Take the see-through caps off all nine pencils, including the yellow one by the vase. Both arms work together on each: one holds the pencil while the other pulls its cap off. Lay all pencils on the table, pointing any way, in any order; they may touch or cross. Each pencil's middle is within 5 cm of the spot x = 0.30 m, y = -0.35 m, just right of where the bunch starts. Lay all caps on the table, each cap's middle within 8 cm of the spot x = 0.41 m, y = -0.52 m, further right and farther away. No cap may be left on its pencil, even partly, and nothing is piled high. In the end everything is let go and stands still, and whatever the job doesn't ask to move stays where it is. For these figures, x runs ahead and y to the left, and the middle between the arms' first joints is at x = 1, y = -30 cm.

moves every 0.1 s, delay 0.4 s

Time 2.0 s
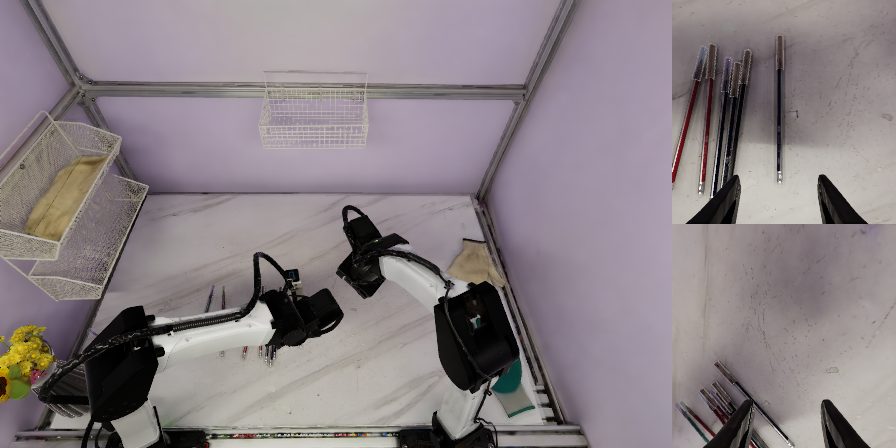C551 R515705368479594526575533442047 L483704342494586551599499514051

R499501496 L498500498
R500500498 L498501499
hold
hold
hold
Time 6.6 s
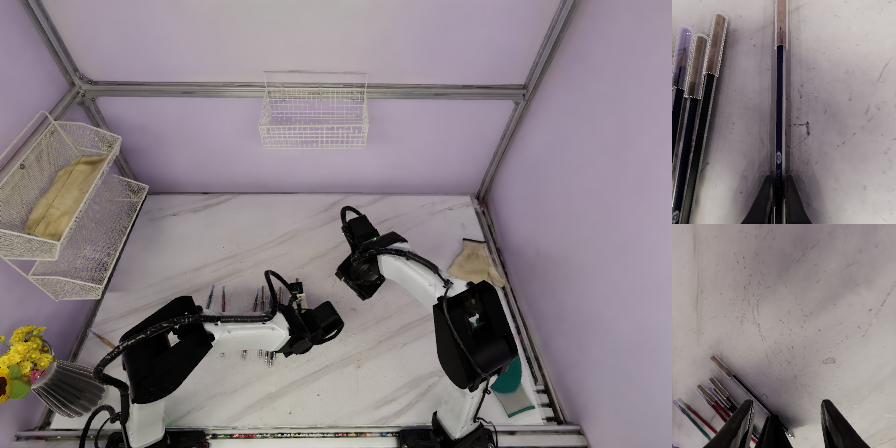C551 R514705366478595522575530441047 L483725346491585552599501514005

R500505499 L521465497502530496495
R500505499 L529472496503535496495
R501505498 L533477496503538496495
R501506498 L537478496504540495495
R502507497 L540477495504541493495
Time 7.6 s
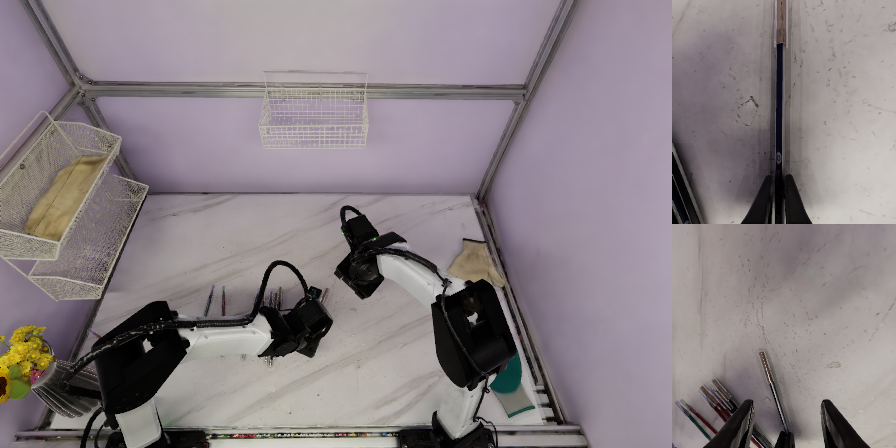C551 R513706367478595523574532441047 L487723341514589543591505460005

R503509494 L517476502504507492495
R504515493497500498500 L515476502504504492495
R504521492495500497500 L514476503504503493495
R505531491492500495500 L513477503504502493495
R505536491490500494500 L512477504504501493495
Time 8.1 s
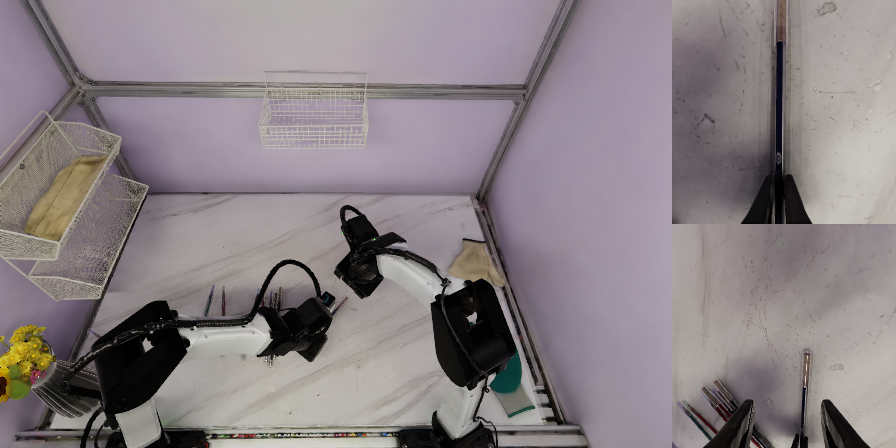C551 R513706368477594524574532441047 L491723339524590537580504440005

R505531491491500495500 L511480504504500494495
R505524492493500496500 L509486504503500495495
R503511494497500498500 L507493504502500497495
R503505495 L505496504
R503503495 L504496503
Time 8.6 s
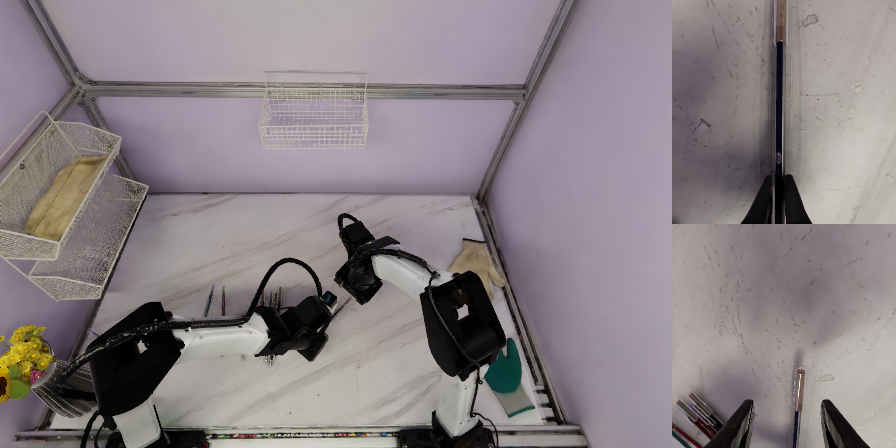C551 R514715366481597516575525439047 L493720339528589537578502438005

R503503495 L503497502
R503503495
R503503495
R503503495
R502501497
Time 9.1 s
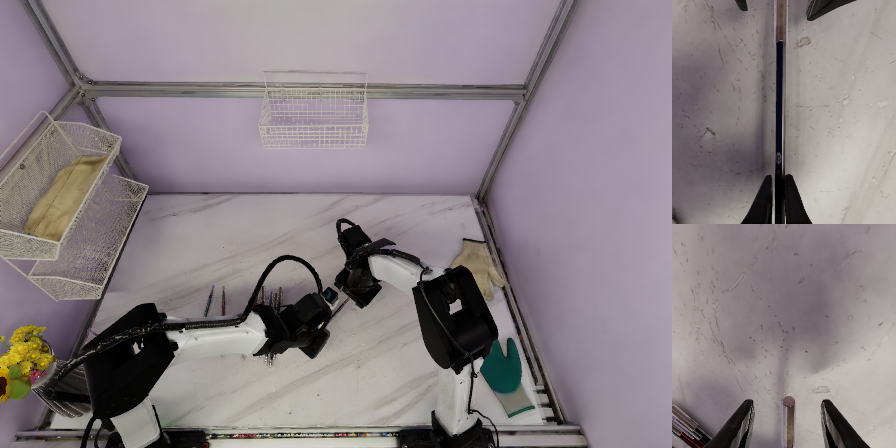C551 R514719365483598513576522438047 L494717340531587539578500438005

hold
hold
hold
hold
hold
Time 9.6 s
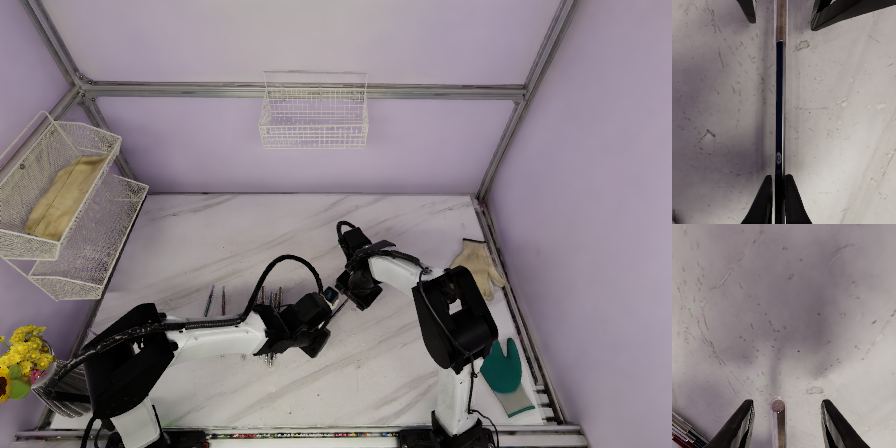C551 R515720364483598512576520438047 L494717340531587539578500438005

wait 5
R498498502500500500490
R496499503500500500490
R496498503500500500472
R496498504500500500477
R497499503500500500474
R498500502500500500485
R500501503499500500492
R502501505499500500492
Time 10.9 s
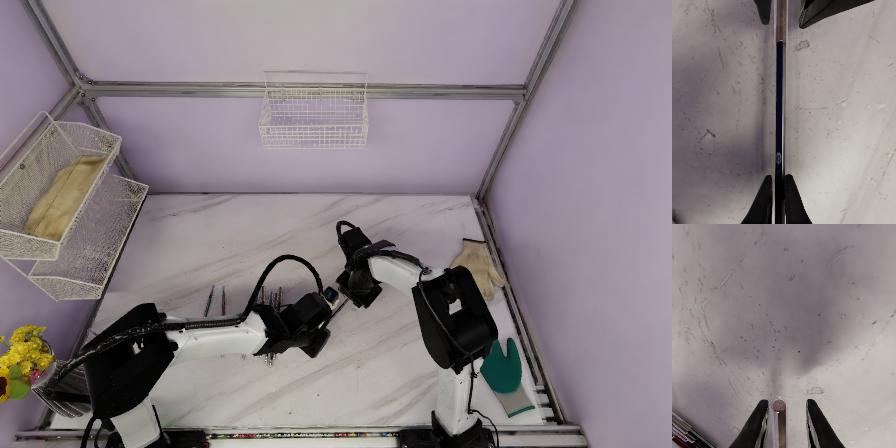C551 R515720364484598512576520438021 L495717340531587539578500438005

R509501514500500500492
R516501523
R526501535
R534502543 L499502499
R544501537497500497492 L503504498
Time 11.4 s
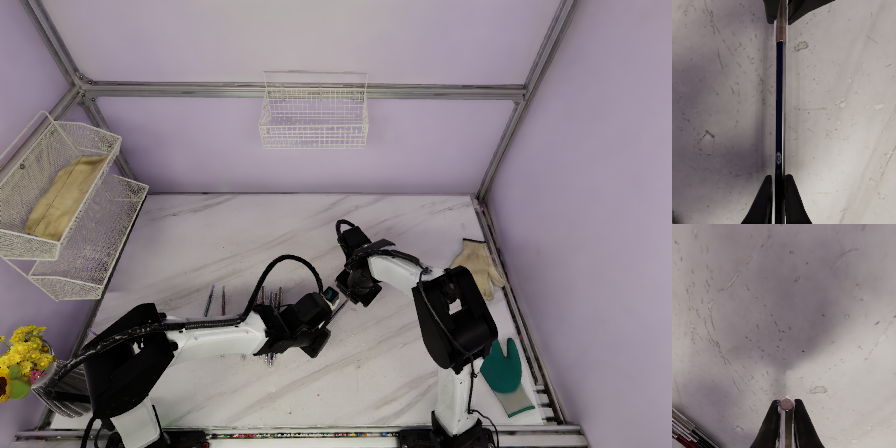C551 R515719365484598513576521438009 L495717340531587539578500437005

R551500527494498494492 L507507496
R563505510490497491492 L508514496
R574512500487496488492 L509521496
R566521493487496489492 L506524497
R551526491488496490492 L503522499
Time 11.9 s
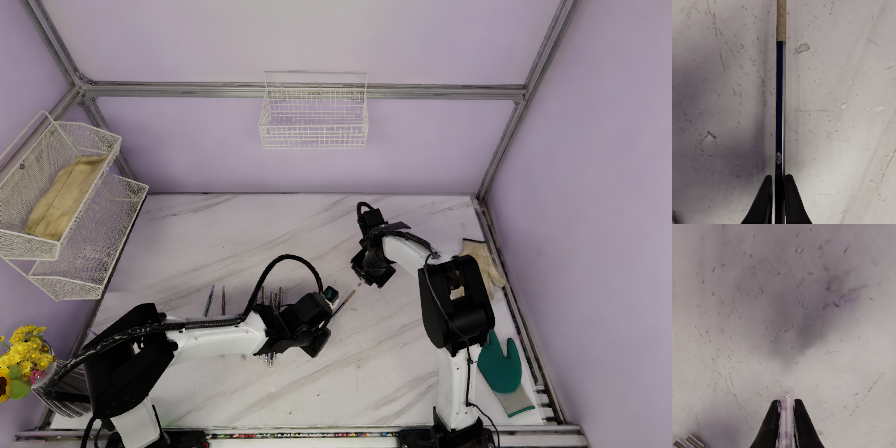C551 R527718379485598514574521436009 L495717340531586540578500438005

R527524492491495493492 L501517499
R511520495494495496492 L499515499
R505514497496497498492 L497515497
R503509498497498499492 L496515496499499503495
R502507499 L495515496499499503495
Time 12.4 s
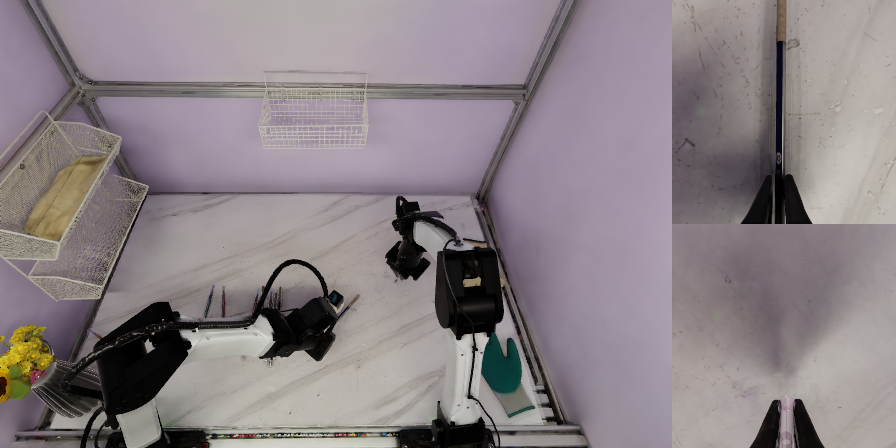C551 R551722382497600504575505434009 L498720339532586539578500437005

R502507499 L495515496498499503495
R502507499 L495515496498499503495
R502507499 L496513496498499503495
R502505499 L497508497
R501502499 L499502499
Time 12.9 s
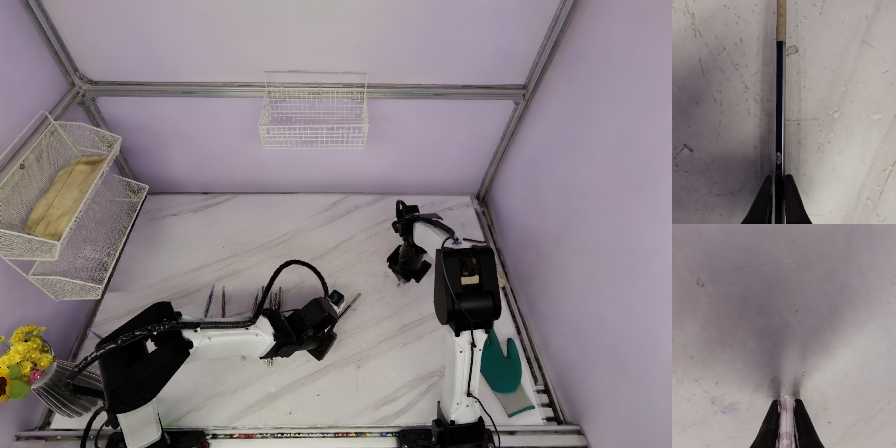C551 R552725381500600501577501436009 L498721340533586540578500437005

hold
hold
hold
R500500499500500500514 L500499500501500499514
R500500500500500500509 L500499501501500499506
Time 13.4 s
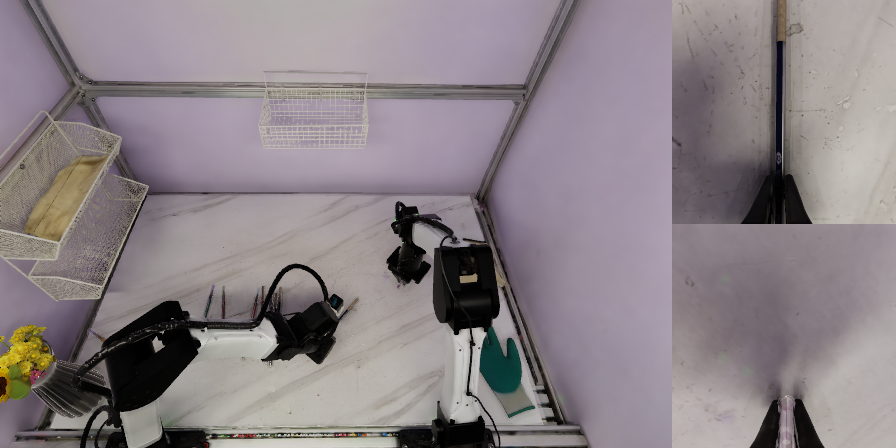C551 R553726381500600500578500437009 L497724339530587539578501438005

R500491502502500500514 L502490502502500497507
R500484504505500500506 L505479503503500495500
R494471503506500502511 L503470504503494494506
R489458502508500504508 L500461504504487493506
R470449496510501507511 L484466503503475494508
R451445492512501510508 L469474502501465496505
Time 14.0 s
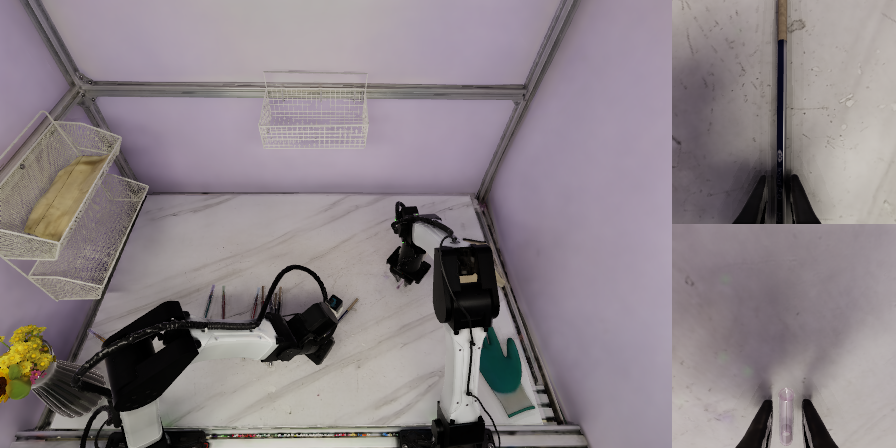C551 R553726381500600500578500437023 L497725339530587539579501438013

R433456485512500511511 L457484502499460498500
R426471477510501512508 L448494501498459499500
R426485477509503513500 L443503498498463501500
R428489481510505514500 L442508498498467501500
R439489489510505513500 L452508499499476501500
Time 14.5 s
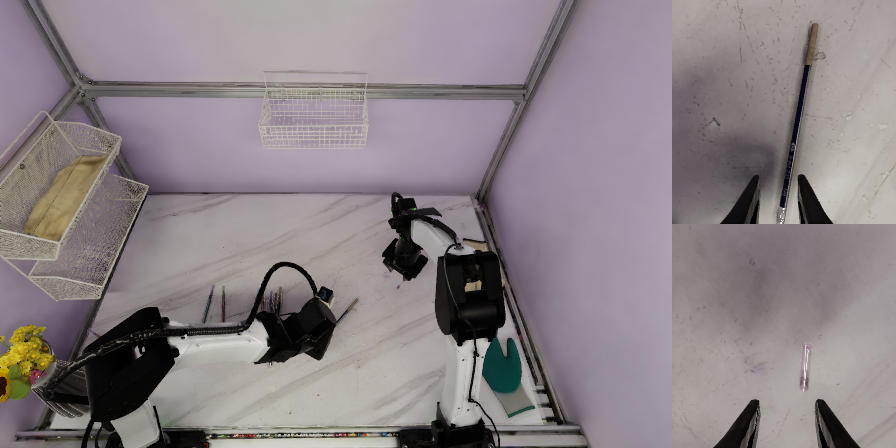C551 R545714380496600508579508439041 L494716339525584548591497458022

R449487495511506512500 L461507502500482501500
R465487501509506510500 L475503503501489500500
R477487502508505509500 L485500503502493500500
R486487503506504507500 L493495504502496499500
R491487503505503506500 L496493505502497499500
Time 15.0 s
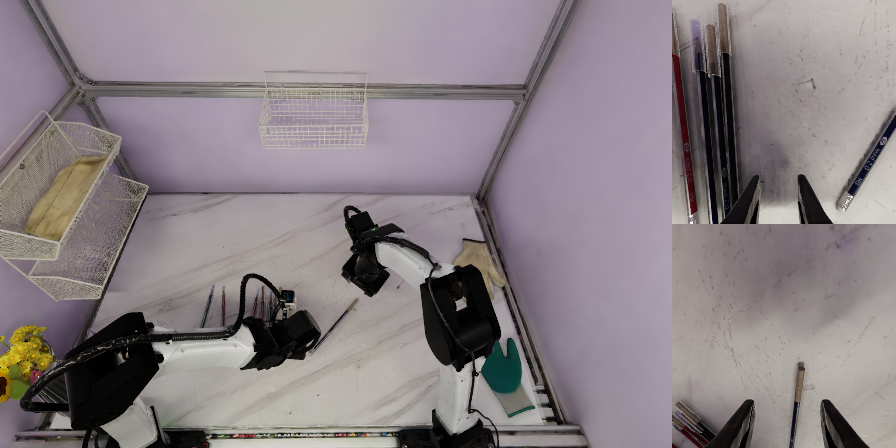C551 R518712369486598513580519443046 L476720337504586551600498495022

R493487502505502505500 L496492505502498499500
R493487502505501505500 L496492504
R493487501505501505500 L496493504
R494488500504501505500 L495493504
R494489501503501504500 L496494503
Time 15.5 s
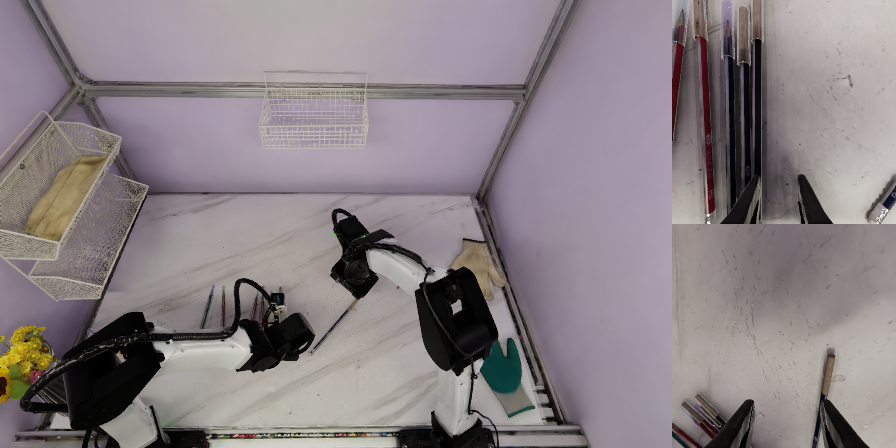C551 R512712369483597517577524440046 L472723337500586550600499501022

R495493501502500503500 L496496502
R497498500 L497499500
R499500500 L497501499
L498501498
L499501498
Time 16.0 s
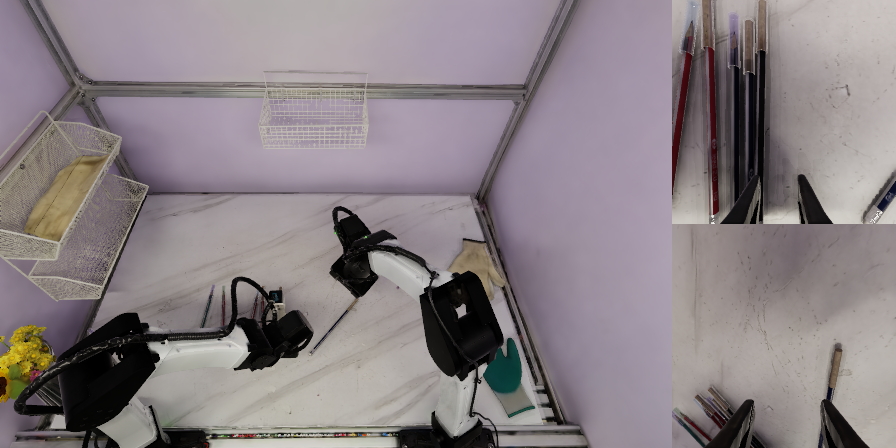C551 R511709369480596521575529441046 L472721338501585552600497503022

hold
hold
hold
hold
L499505499499500501500
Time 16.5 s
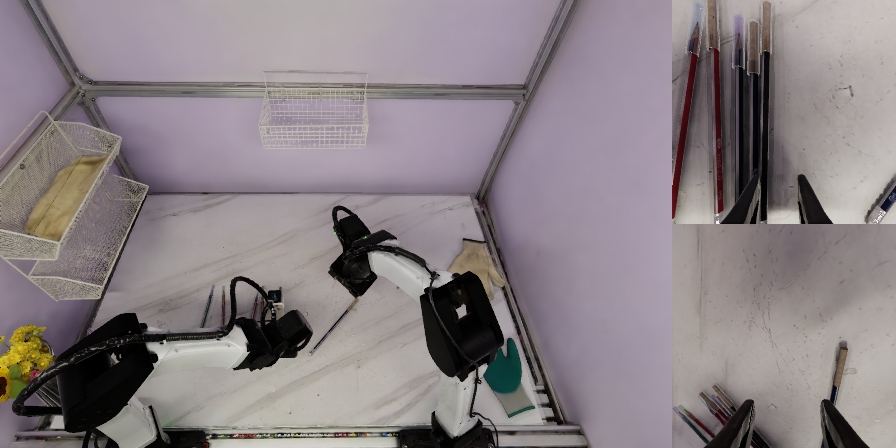C551 R510709369478595521575530441046 L471721338500586552600498503022

L498510498498500503500
L497513498497500504500
L496516497497500505500
L498517497497500505500
L499515498497500504500
L506511498498500503500
L512508499
L513500501500500499500
L514490503502501496500
L506490502502501497500
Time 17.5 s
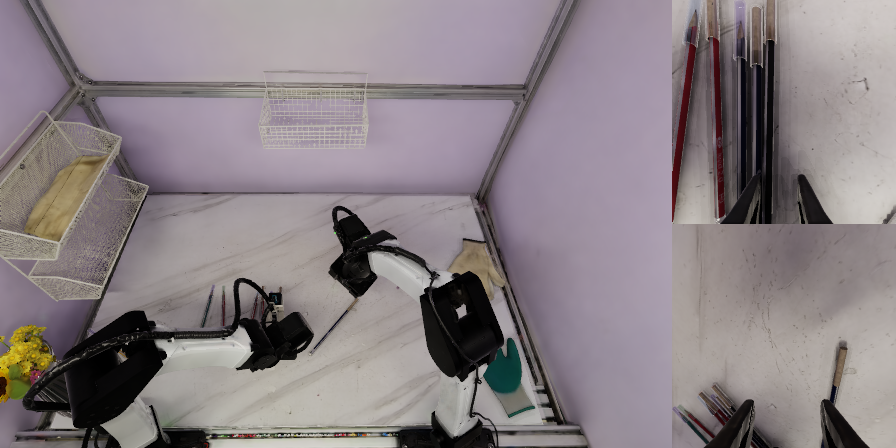C551 R510709369478595521575530441046 L470723338497586550600502503022

L500491502502501497500
L498496501501501498500
L497503500499501501500
L499508499
L499510499498501503500
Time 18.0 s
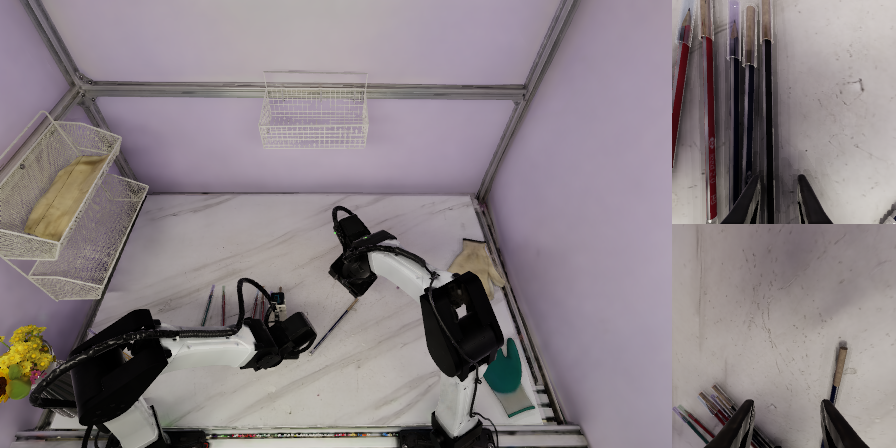C551 R510709369478595521575530441046 L471723338497586550600501504022

L498513499497501504500
L497516498497501505500
L497517498497501505500
L497515498497501504500
L498513499497501504488
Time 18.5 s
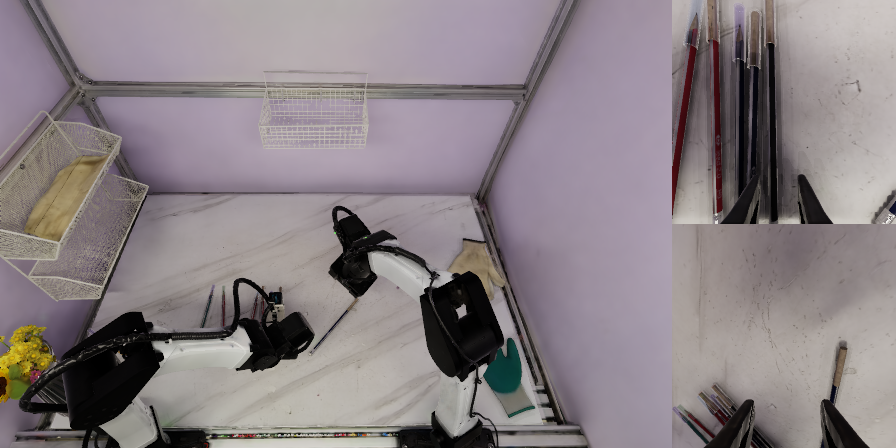C551 R510709369479595521575530441046 L470722337498586551600500504022

L498512499498501503488
L498512499498501503488
L498511498497501503494
L497511498497501504500
L497511498497501504500
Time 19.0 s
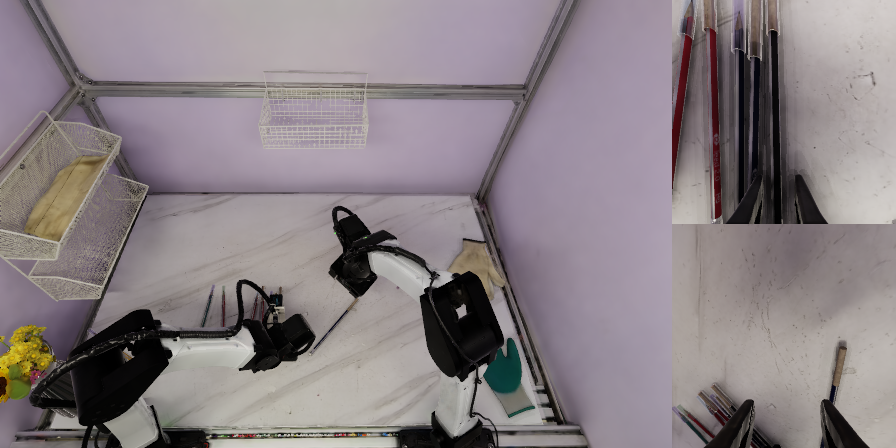C551 R510709369479595521575530441046 L470725337496587549600503504015

L497511498497501504500
L497511497497501503500
L497510496497501503490
L497509496497501502495
L502494499500501498495
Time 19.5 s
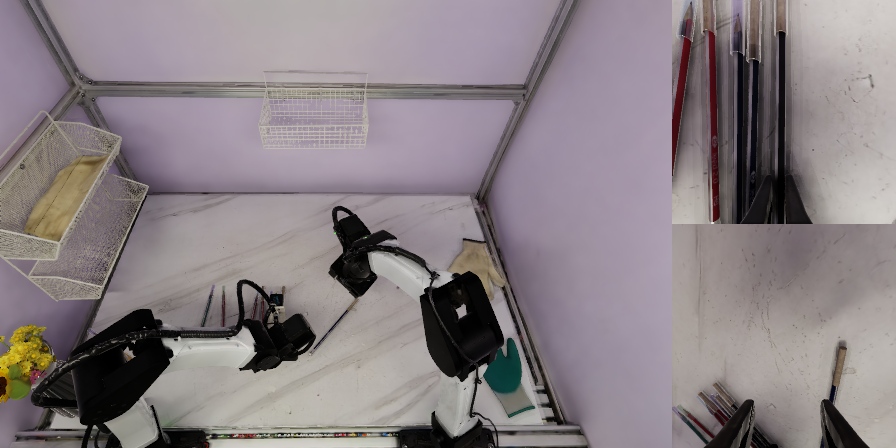C551 R510709369479595521575530441046 L470725337495586550600503504006

L506480501502501493495
L509475501502508494495
L512470502502514494495
L525471505501525496495
L536476506500534498495
L548482508500541498495
L557484511501545496495
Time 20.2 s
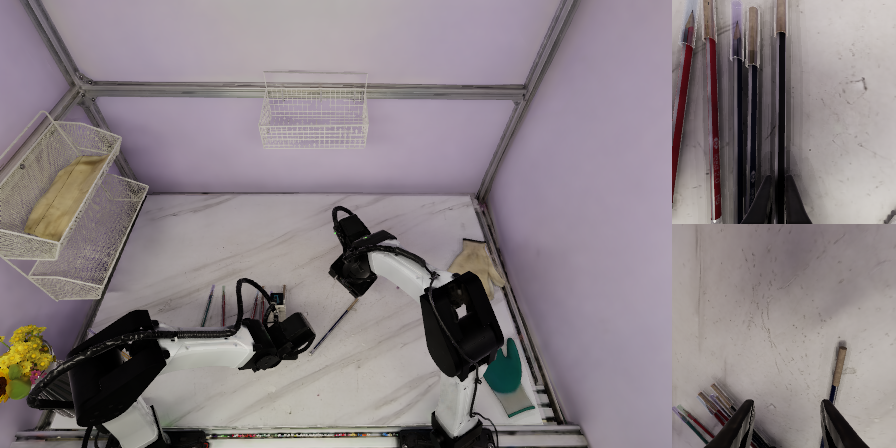C551 R510709369479595521575530441046 L471723338498586551600502501005

L553489511502540496495
L545492508502535496495
L536489506502526495495
L530486507503519494495
L524484507503512493495
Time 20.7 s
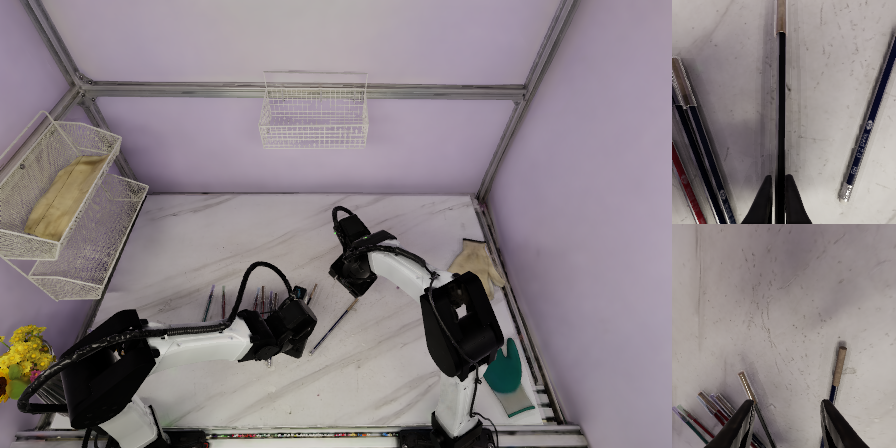C551 R510709369479595521575530441046 L480719340515588545593503463005

L520485507503507493495
R501507499499500499500 L517486507503504494495
R501513498497500498500 L517486507503503493495
R502524497494500496500 L516485507503502493495
R503535496492501495500 L516485507503502493495
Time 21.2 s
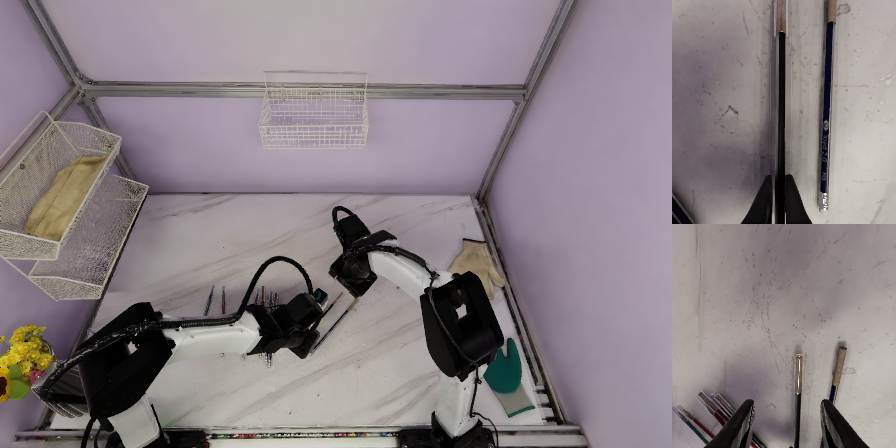C551 R510709369479595521575530441046 L487721340524589538580503440005

R504538495491501494488 L514486507503502494495
R504534495492501495488 L510489505502501495495
R502522497495500497493 L505494502
R501516498496500498500 L501497501
R501513499497500498500 L500497500
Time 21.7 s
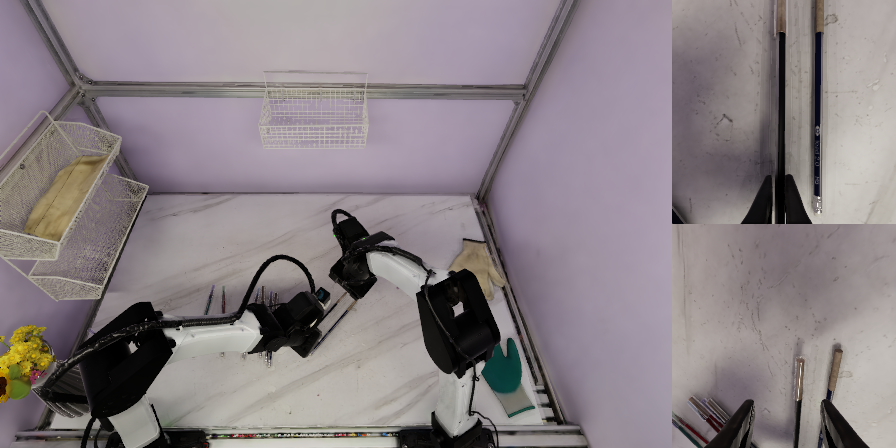C551 R511713368481597517575526440044 L489719341528588538579502438005

R501513499497500498500 L499498500
R501513499497500498500 L499498500
R501513499497501498500 L499498500
R501510500 L499498500
R500505501 L500498500
R499500502 L500498500
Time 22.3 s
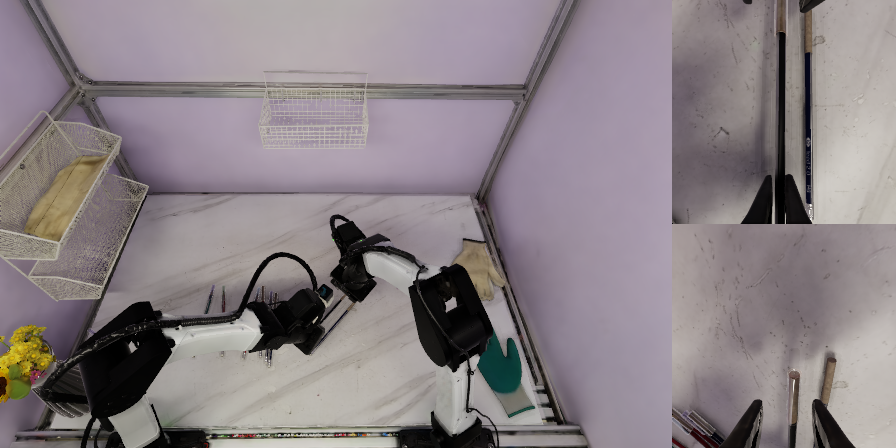C551 R511717367483598514576522439035 L491718342531587539578500438005

R499498503 L500498500
R499498503
R499498502
R499498502
R499499501
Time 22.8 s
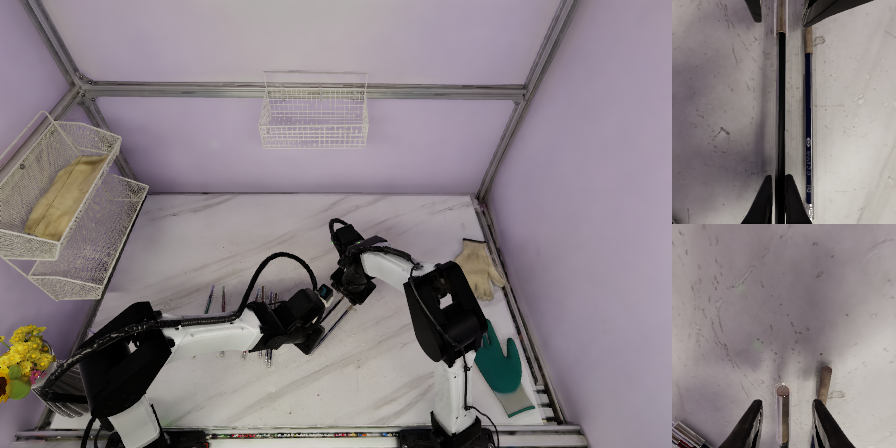C551 R512721366485598511576519438035 L491718342531587539578500438005

hold
hold
hold
R499500501500499500479
R499500501500499500479
R499500501500499500476
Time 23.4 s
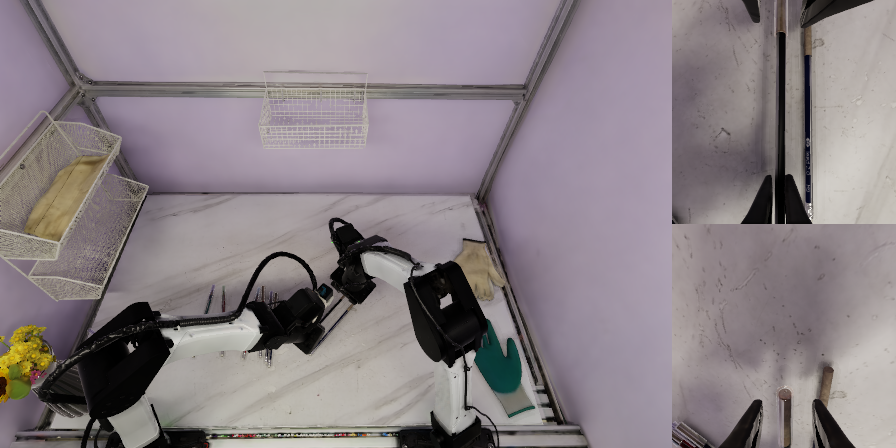C551 R512720367485598512576519438035 L491717342531587539578500438005

R499501499500500500486
R501501501500500500491
R502501503500499500491
R510501512500499500491
R517501521
